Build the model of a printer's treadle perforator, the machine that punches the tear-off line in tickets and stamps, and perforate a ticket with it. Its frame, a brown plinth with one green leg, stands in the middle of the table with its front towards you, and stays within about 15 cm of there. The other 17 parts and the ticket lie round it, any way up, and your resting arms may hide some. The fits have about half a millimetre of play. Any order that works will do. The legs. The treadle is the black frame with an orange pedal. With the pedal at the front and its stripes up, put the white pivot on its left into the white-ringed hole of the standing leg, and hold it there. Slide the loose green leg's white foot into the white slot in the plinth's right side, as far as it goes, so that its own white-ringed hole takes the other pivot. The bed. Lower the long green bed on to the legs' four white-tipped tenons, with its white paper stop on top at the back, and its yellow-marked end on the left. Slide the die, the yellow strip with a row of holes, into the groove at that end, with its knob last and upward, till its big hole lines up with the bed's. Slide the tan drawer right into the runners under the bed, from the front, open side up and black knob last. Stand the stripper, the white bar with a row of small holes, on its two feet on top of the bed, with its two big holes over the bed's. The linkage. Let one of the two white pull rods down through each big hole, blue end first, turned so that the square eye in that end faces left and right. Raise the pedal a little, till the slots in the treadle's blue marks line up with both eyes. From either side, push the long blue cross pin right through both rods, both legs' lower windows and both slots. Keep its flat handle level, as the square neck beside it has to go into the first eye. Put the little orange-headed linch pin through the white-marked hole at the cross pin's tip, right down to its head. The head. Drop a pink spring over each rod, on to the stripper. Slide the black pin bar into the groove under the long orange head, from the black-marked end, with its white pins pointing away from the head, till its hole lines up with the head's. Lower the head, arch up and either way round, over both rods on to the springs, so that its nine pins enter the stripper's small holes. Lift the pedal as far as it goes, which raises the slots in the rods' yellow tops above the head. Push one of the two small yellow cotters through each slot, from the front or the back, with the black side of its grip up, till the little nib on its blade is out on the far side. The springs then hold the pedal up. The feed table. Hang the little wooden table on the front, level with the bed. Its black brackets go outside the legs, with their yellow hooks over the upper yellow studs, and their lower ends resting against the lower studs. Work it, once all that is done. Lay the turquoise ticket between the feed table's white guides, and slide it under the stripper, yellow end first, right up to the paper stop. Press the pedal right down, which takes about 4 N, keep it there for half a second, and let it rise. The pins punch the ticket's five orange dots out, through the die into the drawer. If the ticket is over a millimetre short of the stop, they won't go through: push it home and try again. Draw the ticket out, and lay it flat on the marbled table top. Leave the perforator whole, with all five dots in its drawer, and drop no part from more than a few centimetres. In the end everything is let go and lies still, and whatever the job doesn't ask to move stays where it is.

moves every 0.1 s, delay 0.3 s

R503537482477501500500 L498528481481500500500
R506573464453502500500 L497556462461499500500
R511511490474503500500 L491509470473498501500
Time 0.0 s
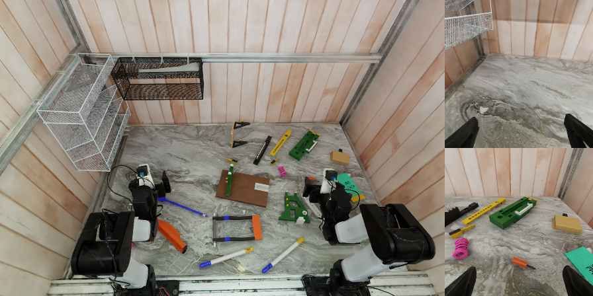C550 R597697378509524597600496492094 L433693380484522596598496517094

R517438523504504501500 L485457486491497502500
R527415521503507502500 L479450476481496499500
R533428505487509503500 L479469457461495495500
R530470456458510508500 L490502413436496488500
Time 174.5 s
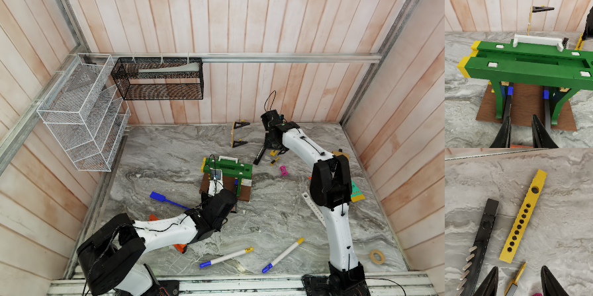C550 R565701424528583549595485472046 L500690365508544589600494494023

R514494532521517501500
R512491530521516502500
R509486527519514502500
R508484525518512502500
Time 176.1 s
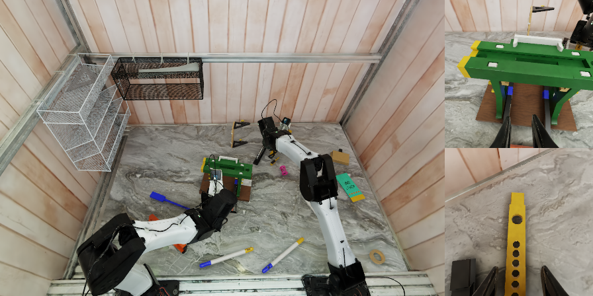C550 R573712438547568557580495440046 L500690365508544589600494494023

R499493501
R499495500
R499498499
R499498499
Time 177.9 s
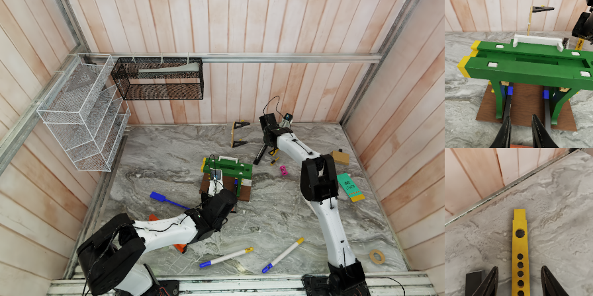C550 R574706441547564561579501438046 L500690365508544589600494494023

R501542501492497499500
R501538503494498500500
R502534503495498500500
R503533505496499500500
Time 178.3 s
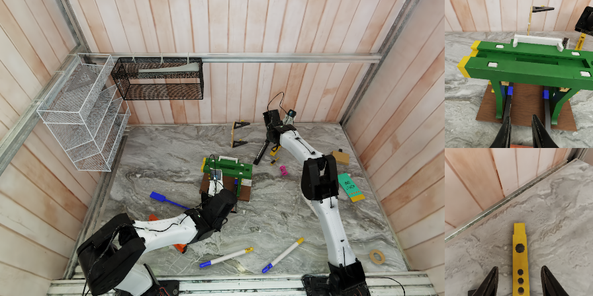C550 R577705445547563561578502438046 L500690365508544589600494494023

R503533504496499500500
R501532503496499500500
R500531501495498500500
R498529501496498500500
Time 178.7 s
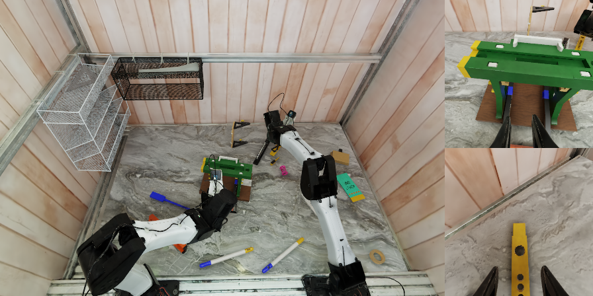C550 R578707446547564561578502438046 L500690365508544589600494494023

R498528500496498500500
R498529500496499500500
R498529500496499500500
R499526500496499500500
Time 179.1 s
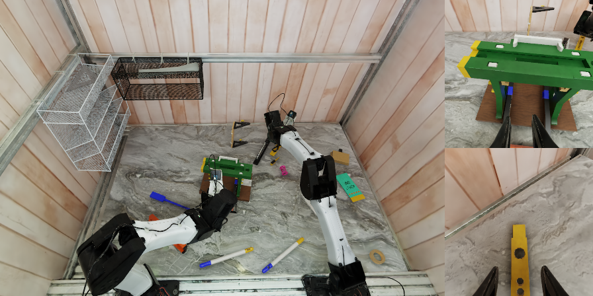C550 R579708446547564561578502438046 L500690365508544589600494494023

R499516500
R499503501
R500495502
R500494502
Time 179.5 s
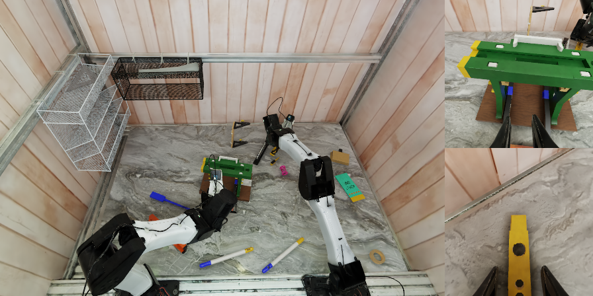C550 R578715446547567558579499438046 L500690365508544589600494494023

R500494502
R500495501
R501497500
hold
hold
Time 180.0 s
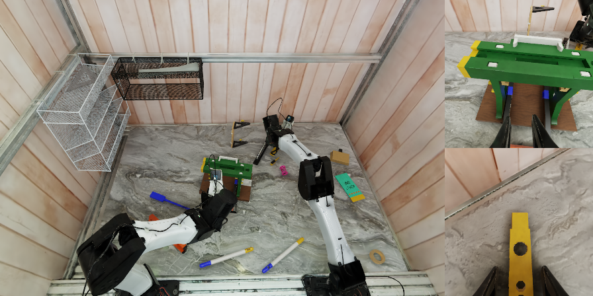C550 R578716446546567558579499439046 L500690365508544589600494494023

R500499499500500499479
R500499499500500499479
R500499499500500499488
hold
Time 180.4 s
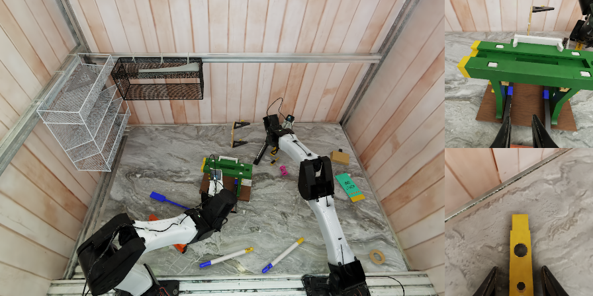C550 R578716446546566559579499438041 L500690365508544589600494494023

hold
hold
R500498499500500500475
R500497500500500500475
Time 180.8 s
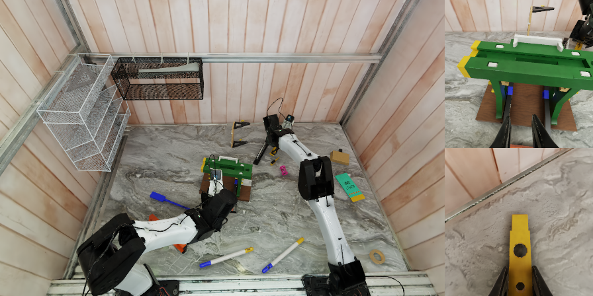C550 R578716446546566559579499439025 L500690365508544589600494494023

R501497500500500500478
R500497500500500500478
R500497500500500500478
R500497500
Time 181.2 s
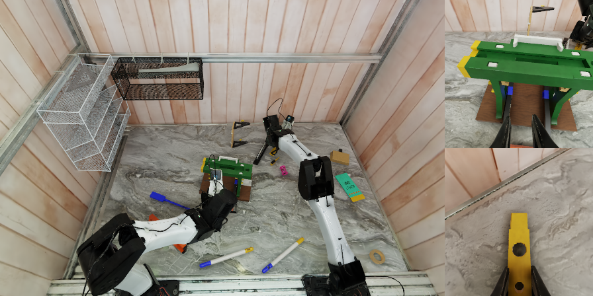C550 R578716446546567558579499439022 L500690365508544589600494494023

R500497500
R500497500
R500497500
R500488499
R500479499
R500471499
R500464501
R500470501
R500479500
R500488499
R500492500
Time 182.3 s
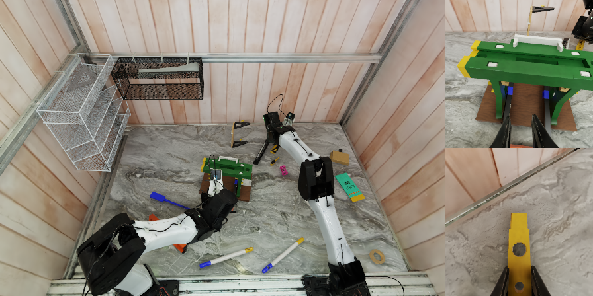C550 R578711446546567558579498439022 L500690365508544589600494494023

R500492501
R499492502
R499494502
R499494502
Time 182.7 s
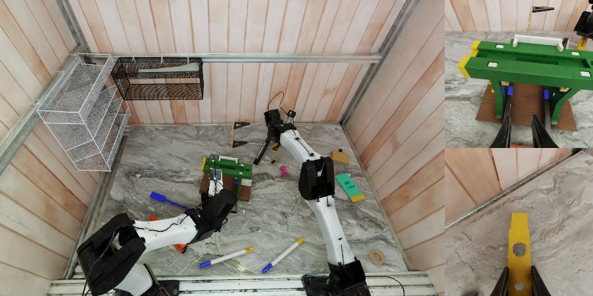C550 R578709445547567557579498439023 L500690365508544589600494494023

R500496501
hold
hold
hold
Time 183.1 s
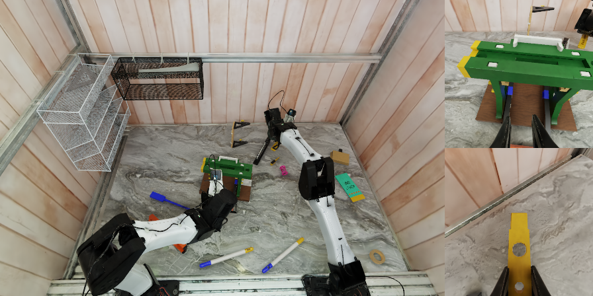C550 R578707446546567558579499439023 L500690365508544589600494494023

R500502499
R501503499
R501503499
R500503500
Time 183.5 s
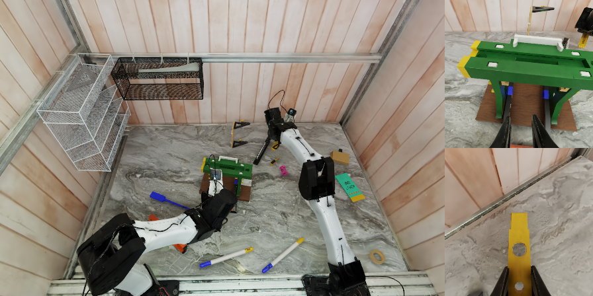C550 R578706446546566559579499439023 L500690365508544589600494494023

R500502501
R500502501
R500502501
R492498495500498506490 L519497492494514492500
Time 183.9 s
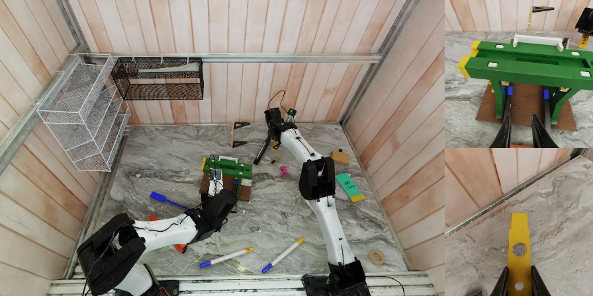C550 R578706446546567558579499439023 L500690365508544589600494494023

R484494488499496511490 L538494483489528484500
R465477488507494527490 L548467479494541474507
R448458495517493542490 L548440477501547467507
R437444486520493552490 L531421479513548466509
R430439476520492555490 L519409480523549466505
R427442463516489555490 L501416479531546473508
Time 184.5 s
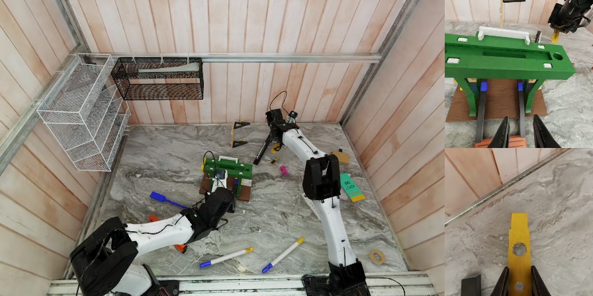C550 R576705441538572558580506440023 L509687361536548580593477472028

R426446458514487554490 L491420478537543478506
R427449454511484553490 L480436494537528486509
R429450451509482552490 L472449510534515492506
R433449446506479551490 L485472521521509495508
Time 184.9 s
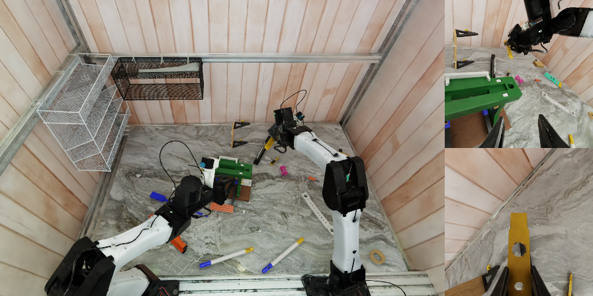C550 R561688429501570571568552448023 L509667361573520565566457438038

R435447442505476549490 L500492525508509498505
R440448437502474546490 L517488520504510497505
R443449433500471544490 L523476515506510494500
R449457429497470538490 L517472506508507494500
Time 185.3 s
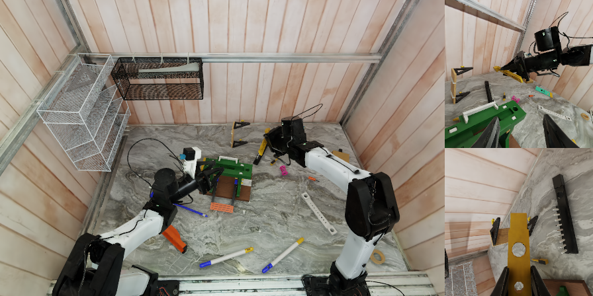C550 R544675411462556573542581460023 L500659367581501558555466424049

R455464426495468532490 L511475501508505495500
R464470433496472525490 L505480498506504496500
R471474442497475520490 L503482498506503497500
R477475454499479516490 L503483498506503498500
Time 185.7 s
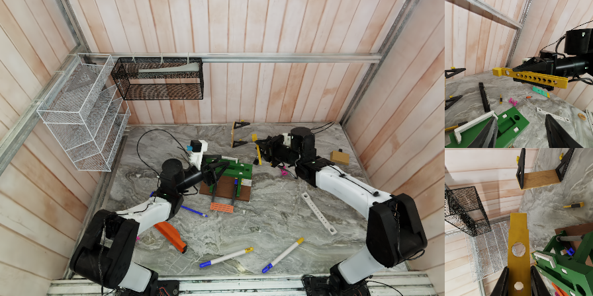C550 R532663391429535561515592464023 L505660373585499553549464421052

R480476463500482514490 L503484499506502498500
R482479469500483512490 L502486499505502498500
R483482472499484511490 L501491499503501499500
R487488480499487508490 L501497499
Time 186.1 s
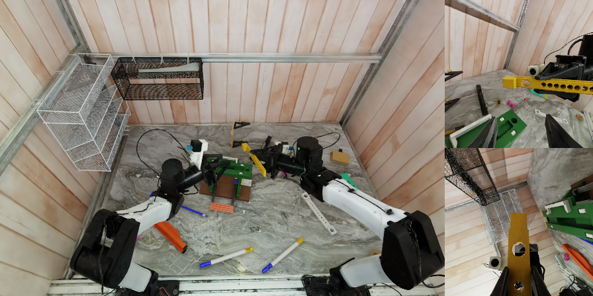C550 R525655375414522546504593463023 L506658373586497552547464420052

R490494486499490505490
R492498490500492503490
R493500492500493502490
R494500493501494502490
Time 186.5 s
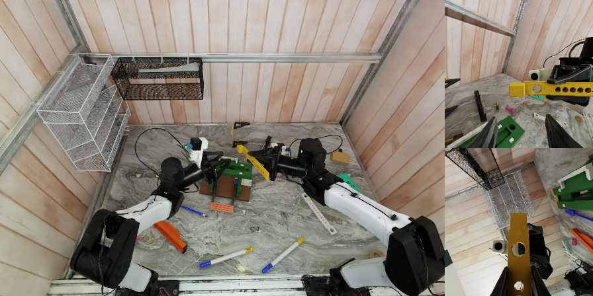C550 R522650369408514537499593462022 L506655373586494550546467418052

R494501494501494502490
R495502495501496501490
R496503498500497500490
R497504500
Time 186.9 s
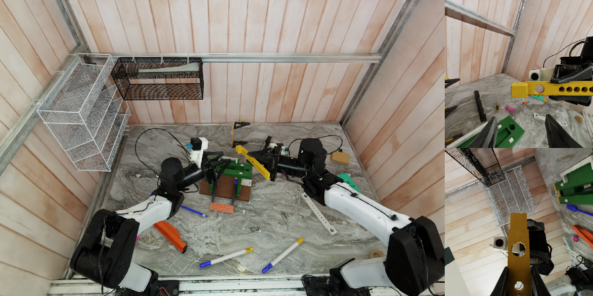C550 R522649368407513535498593462022 L506655372586494550546467418052

R498505502
R499504503
R499503502
hold
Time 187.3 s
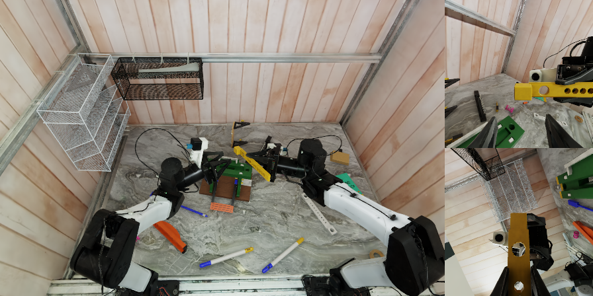C550 R521648366406511531499593463022 L506655372586494550546467418052

hold
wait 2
L506499505500501499500
L511498509500502498500
L513499511
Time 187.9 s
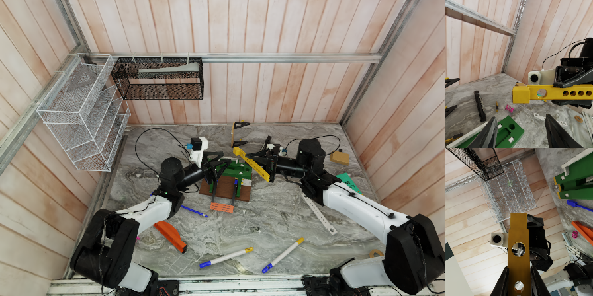C550 R520649366406512531499593462023 L506655372586494550546466418052

L512503511
L510503508
L509501508
L506502507
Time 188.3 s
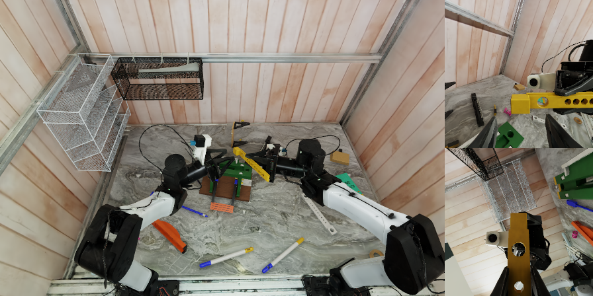C550 R520649366406512531499593462023 L510654374587494548544466417052

L505503506500500499500
L506503505
L508501505500501499500
L508500504
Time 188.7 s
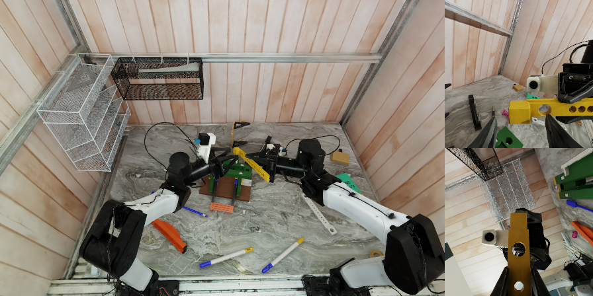C550 R520649366406512531499593462023 L512654376588493548543466416052

L505501504
L502504503
L501505503
L501505503
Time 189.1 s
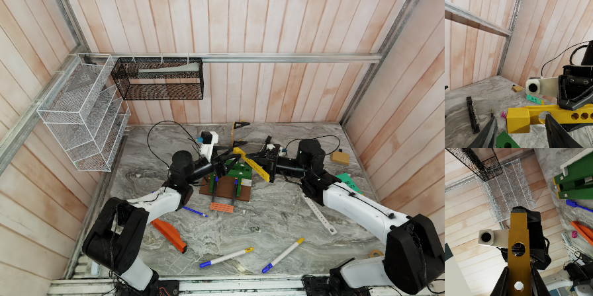C550 R520649366406512531500593462023 L515653376588493547542466416052

L500505503
L500505503
L500504503
L500501502
hold
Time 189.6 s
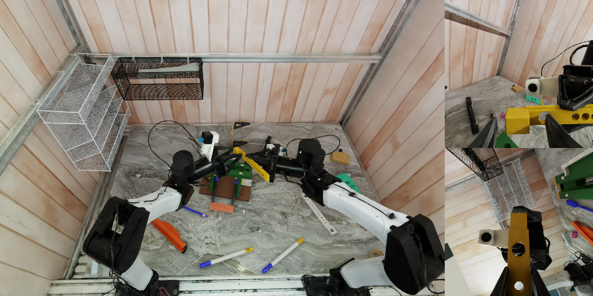C550 R520649366406512531499593462023 L515653377588493547542466416052

hold
L500499500501500500474
L500499500501500500474
L500500500501500500486
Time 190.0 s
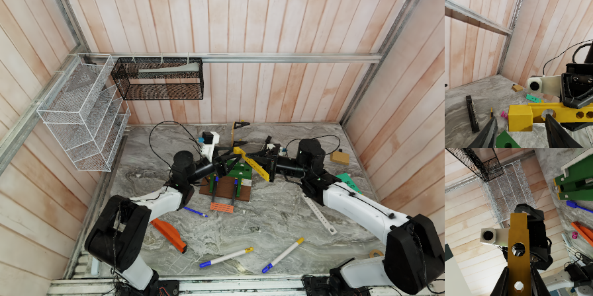C550 R520649367406512532499593462023 L515654377588493547542465416052

hold
hold
hold
hold
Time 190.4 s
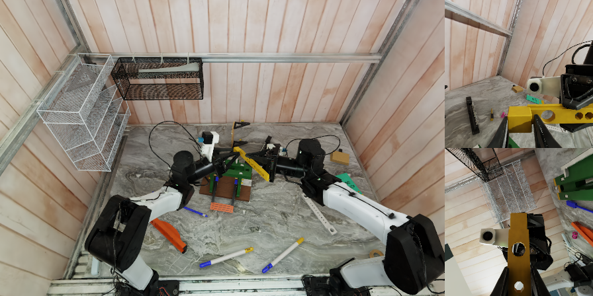C550 R520649367406512532499593462023 L515654377588492547542466416027

hold
L499501500500500500474
L500501500500500500474
L500501499500501500478
L500501499500501500478
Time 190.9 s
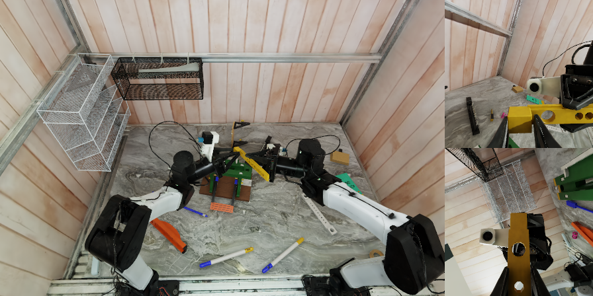C550 R520649367406512532499593462023 L515654377588492547542466416025

L500501499500501500478
hold
hold
hold
hold
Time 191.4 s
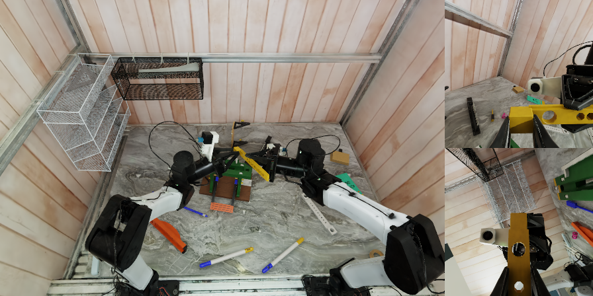C550 R520649367406512532499593463023 L515654378588492547542466416023

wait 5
R500500500500500501515
R500500500500500501515
R501500500500500501514
hold
L498500503
R500503500 L498500503
R501503500 L498500503
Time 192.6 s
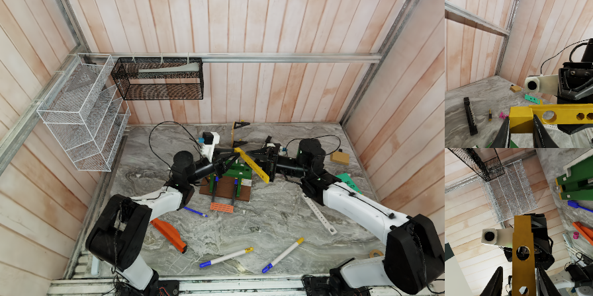C550 R520649367406511532499593463036 L516654377589492545540466415023

R501504500 L499500502
R508503498 L499500502
R514503496 L499500502
R518501494 L499500502
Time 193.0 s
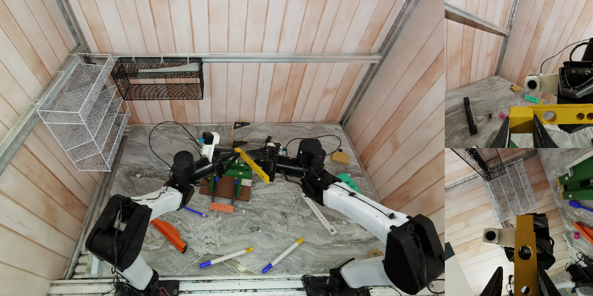C550 R520648367406511532498593463037 L516654377589492545540466415023

R516497494
R513494492
R511497492
R512500492
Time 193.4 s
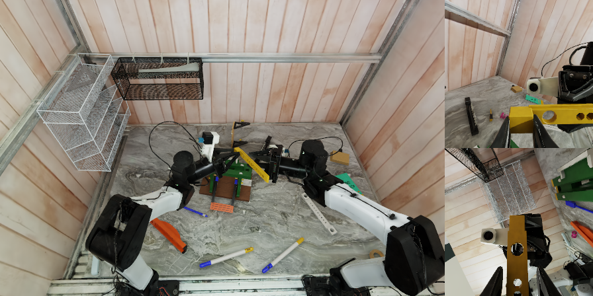C550 R523650366406511532498592462037 L515654377588492546541466415023

R512500493
R511500493
R511500493
R509501494
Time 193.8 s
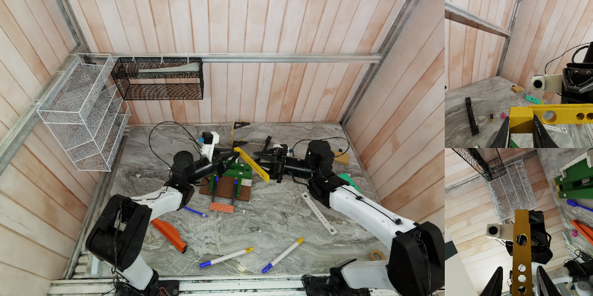C550 R526648365406510531497593463037 L515654377588492546541466415023

R506502494
R504502495
R503502496
R503501496
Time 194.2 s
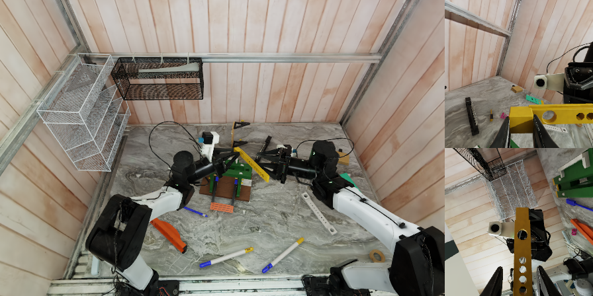C550 R529648365406510531497593463037 L515654377588492546541466415024

R503501496
R503501497
R502501498
R501502500
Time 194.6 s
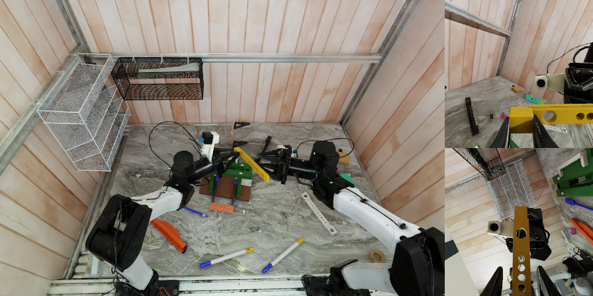C550 R529648364405510531498593463037 L515654377588492546541466415024

hold
hold
hold
hold
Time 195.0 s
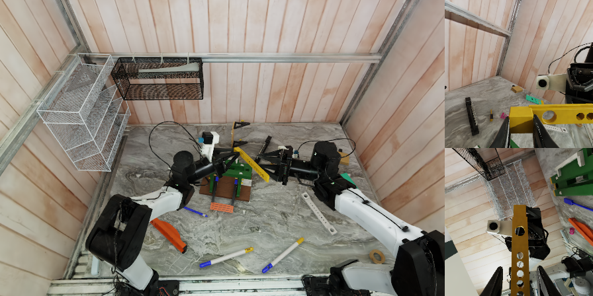C550 R529648363406511531499593463037 L515654377588492546541466415024

L494530495484499512490
L488560489468498523490
L476563478463498531490
L464551468466498533490
L447528467470495532490
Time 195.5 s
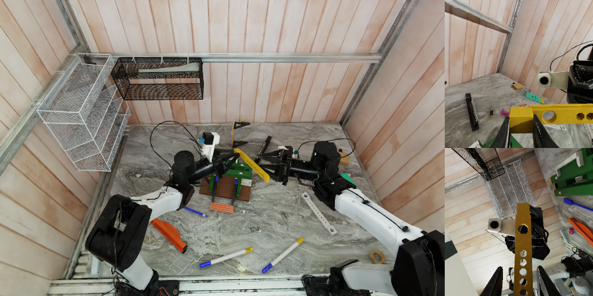C550 R529648363406511531499593462037 L515658377588500547543462418024

L436514466472492531490
L425504470473488530490
L418501471473485530490
L415503469472484530490
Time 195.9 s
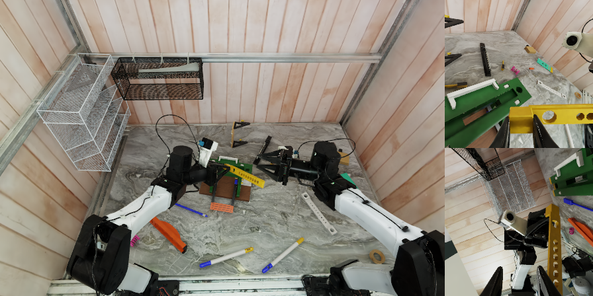C550 R529648363406511531499593462037 L504669371580539545559452435024

L414506465471484530490
L414507465470485530490
L414507468470486530490
L417507495477487527490
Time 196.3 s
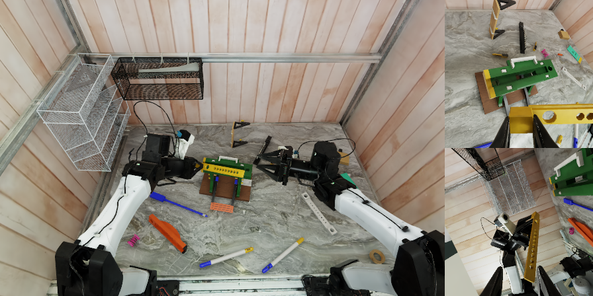C550 R529648363406511531499593462037 L480664369557566548582460458024

L420505517484488524490
L433516530485494520490
L445527534483498516490
L464539532484503513490
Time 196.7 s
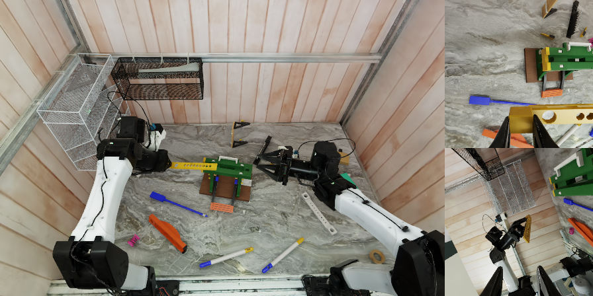C550 R529648363406511531499593462037 L453661370528586542596478482024

L476543531486505512490
L487537524490506509490
L493528523494506508490
L498519516497505506490
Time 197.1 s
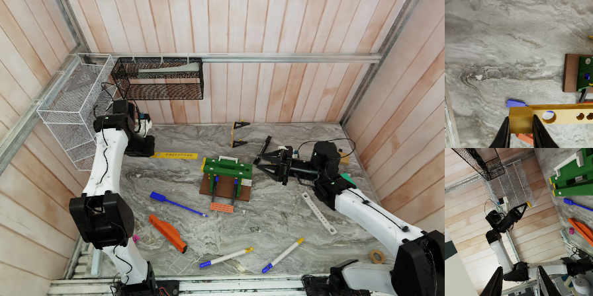C550 R529648363406511531499593462037 L436669386511594533599492489024

L503514512499505504490
L511512505499504503490
L516512501499503502490
L513512498498503501490
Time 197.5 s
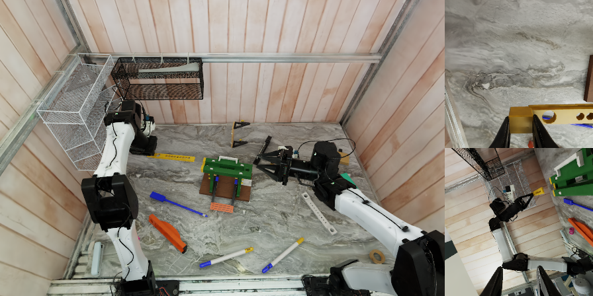C550 R529648363406511531499593463037 L433680394505596526599498487024

L508510495497501500490
L502505494
L501504494
L501505493497500500490
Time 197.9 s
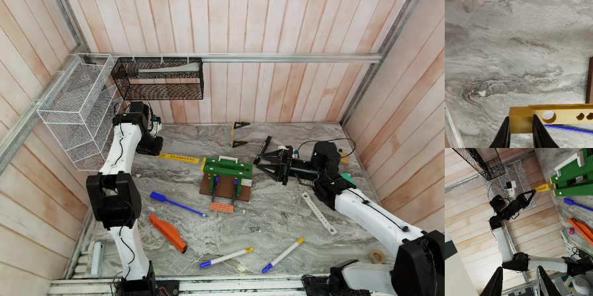C550 R529648363406511531499593463037 L437682396504596528598501482024

L500505492497500500490
L500504493497500500490
L500501495
L501498496
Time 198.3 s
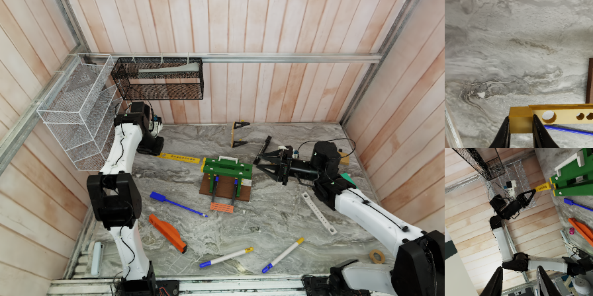C550 R529648363406511531498593463037 L437682396504596528598501482024

L501498496
L500498497
L500498497
L500498498
L500498499
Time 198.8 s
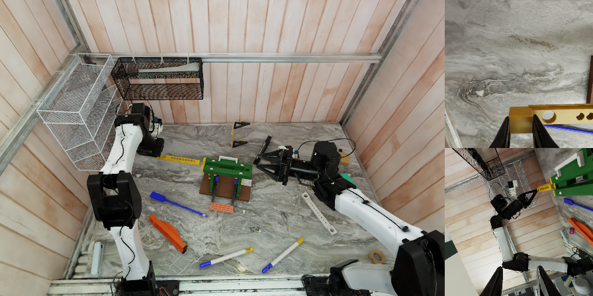C550 R529648363406511531498593463037 L437684395504596526598501482024

L500498500
L500497500
L500498500
L500498500
